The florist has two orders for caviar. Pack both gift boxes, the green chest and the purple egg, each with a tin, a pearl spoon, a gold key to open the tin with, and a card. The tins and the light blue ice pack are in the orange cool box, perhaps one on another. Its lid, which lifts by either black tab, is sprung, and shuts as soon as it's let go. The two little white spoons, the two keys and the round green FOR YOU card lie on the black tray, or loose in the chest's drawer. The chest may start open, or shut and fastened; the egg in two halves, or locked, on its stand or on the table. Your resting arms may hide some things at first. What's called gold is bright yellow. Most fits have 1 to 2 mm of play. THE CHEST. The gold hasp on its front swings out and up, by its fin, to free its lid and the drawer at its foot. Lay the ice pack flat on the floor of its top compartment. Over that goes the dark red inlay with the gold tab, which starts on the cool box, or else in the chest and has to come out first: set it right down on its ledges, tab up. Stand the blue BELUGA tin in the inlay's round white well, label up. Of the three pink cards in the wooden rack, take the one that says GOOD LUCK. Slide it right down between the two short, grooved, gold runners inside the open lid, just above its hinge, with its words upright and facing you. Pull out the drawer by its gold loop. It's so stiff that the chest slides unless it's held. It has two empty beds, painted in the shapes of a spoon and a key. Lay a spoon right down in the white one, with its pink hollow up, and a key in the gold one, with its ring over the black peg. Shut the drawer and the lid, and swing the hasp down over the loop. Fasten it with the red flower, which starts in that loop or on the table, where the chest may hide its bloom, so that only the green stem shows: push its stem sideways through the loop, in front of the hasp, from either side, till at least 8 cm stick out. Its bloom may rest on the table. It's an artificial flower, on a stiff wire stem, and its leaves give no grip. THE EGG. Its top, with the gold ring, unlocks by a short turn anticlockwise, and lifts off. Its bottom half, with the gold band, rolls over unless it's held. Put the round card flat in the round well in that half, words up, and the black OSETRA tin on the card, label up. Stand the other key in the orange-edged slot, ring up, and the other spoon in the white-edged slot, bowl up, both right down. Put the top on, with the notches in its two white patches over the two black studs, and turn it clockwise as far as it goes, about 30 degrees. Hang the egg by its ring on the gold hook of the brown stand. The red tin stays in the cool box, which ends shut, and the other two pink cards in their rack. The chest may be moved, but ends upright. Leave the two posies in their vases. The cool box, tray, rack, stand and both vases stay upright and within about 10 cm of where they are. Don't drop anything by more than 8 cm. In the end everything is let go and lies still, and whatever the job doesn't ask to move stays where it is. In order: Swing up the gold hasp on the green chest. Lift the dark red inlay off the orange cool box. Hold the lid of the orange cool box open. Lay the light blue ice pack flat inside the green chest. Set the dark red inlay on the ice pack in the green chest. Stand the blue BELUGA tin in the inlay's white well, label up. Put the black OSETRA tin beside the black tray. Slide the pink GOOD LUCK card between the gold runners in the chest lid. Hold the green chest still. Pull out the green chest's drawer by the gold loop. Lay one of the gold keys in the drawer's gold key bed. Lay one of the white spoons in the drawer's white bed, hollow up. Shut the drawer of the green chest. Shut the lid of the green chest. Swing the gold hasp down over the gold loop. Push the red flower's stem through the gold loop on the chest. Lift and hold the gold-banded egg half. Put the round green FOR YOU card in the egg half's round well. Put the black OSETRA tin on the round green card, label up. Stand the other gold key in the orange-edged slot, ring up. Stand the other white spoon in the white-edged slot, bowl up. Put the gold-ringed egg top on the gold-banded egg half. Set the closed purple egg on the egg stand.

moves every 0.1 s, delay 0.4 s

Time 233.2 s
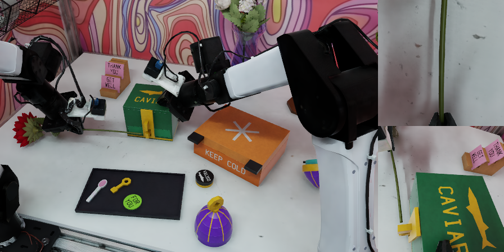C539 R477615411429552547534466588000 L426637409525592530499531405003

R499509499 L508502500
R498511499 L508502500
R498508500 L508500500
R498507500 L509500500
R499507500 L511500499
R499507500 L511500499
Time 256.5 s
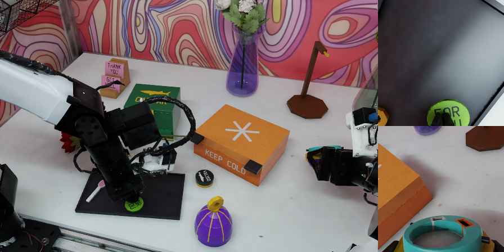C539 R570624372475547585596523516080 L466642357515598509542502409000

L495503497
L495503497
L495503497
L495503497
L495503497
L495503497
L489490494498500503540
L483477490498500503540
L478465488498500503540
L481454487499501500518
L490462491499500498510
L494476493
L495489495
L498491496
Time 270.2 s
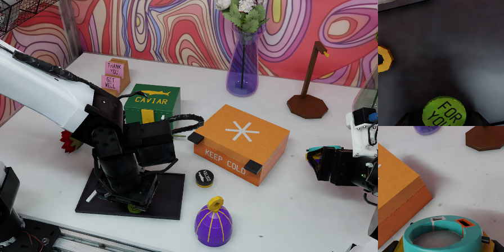C539 R570624372475547585596523516080 L465643353503599514596501471046

L501499499500500500490
L501499500500500500495
L501499500500500500495
L501499500500500500495
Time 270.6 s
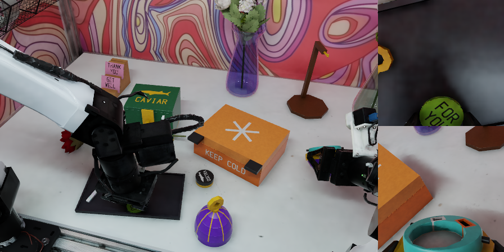C539 R570624372475547585596523516080 L465643353503599514596501471038

L501499500500500500505
hold
hold
R489489503505496501490 L499484500
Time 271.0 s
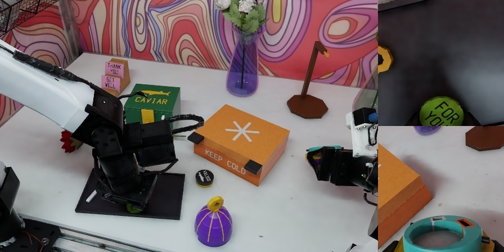C539 R570624372475547585596523516080 L466642353503599514596501471037

R478478507511491502490 L497470499500501501500
R466467510517487503490 L507459506501507497500
R457460511521484503490 L515456512502513493500
R457463508519484503490 L517458516503516492500
R461467507517485503490 L517461518503517493500
R465470507516487502490 L517462517503518493500
R475479503512491502490 L512472511502514494500
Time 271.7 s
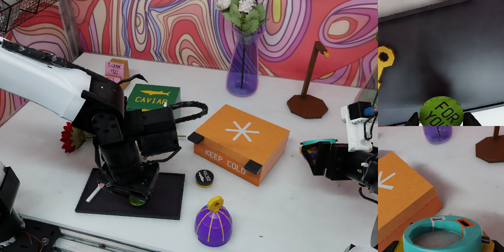C539 R563618375467537587594522527080 L470633354508599515594498467037

R475481503511491501490 L513471510502514493500
R473483504511491501490 L514468511502515493500
R467482506512489501490 L520459515503516491500
R475487504509492501490 L517467512503513492500
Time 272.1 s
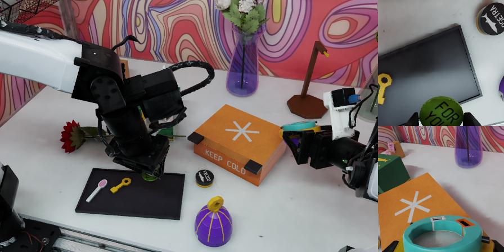C539 R553610378454524586589518542080 L476622360517597516589492454037

R476486504510492501490 L516470511502514492500
R474484505511491501490 L516472512502515493500
R467483506512489500490 L521465516503516491500
R476484504510492500490 L518473512502513493500
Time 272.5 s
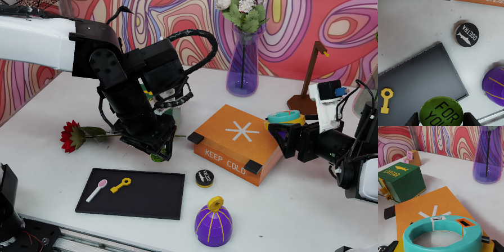C539 R544606380446517582584515552080 L482612365526595516582487444037

R476480506512493500490 L520476511502514493500
R475477508513492501490 L521477512502516493500
R470477510514490501490 L526472516503517491500
R472477510514491501490 L531470518504518489500
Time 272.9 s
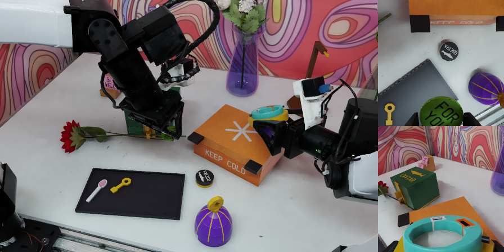C539 R535604381436511576577512562080 L488602370535592515573483434037

R474475509515491501490 L533471518504519488500
R477476507514492501490 L533475516503519489500
R485480505511494501490 L535478518504519489500
R492484502509497501490 L537479518504520488500
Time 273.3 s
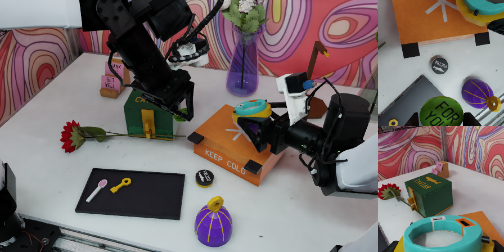C539 R527602384429506570571509570080 L494595374542590512564480426038

R496488500506499501490 L533482516504518489500
R497491500505499501490 L531485514504517489500
R497493500503499500490 L528486512504516489500
R497494500503500500490 L526487511503515489500
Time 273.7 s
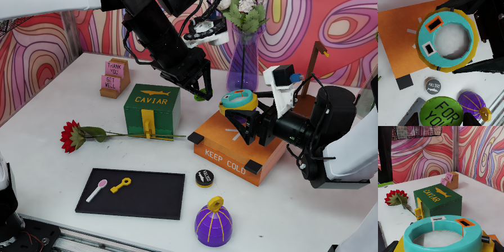C539 R522598386425499566566503575080 L506588382552585506548477415038

R498495500 L522488510503512490500
R499496500 L517494505502508492500
R501497500 L513498501502506493500
R501498500 L512500500502504494500
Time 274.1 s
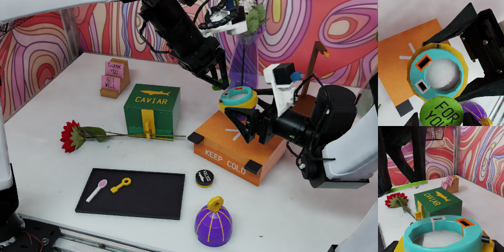C539 R521597386424498565565502576080 L513587385557582501536476410038

L511504500502503495500
L511506499501503496500
L510507499501503496500
L510506499501502495500
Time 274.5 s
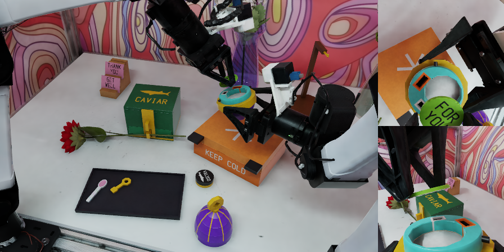C539 R521596386424497565565500576080 L515586386559581499532476408038

L509506499501502496500
L509502498501502496500
L509496499501502495500
L509496499501502495500
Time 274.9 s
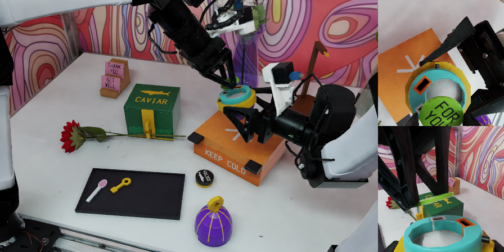C539 R521596386424497565565500576080 L516589386559581499532476408038

L508496499501502495500
L508496499501502495500
L507497499501502496500
L504498498500502497500
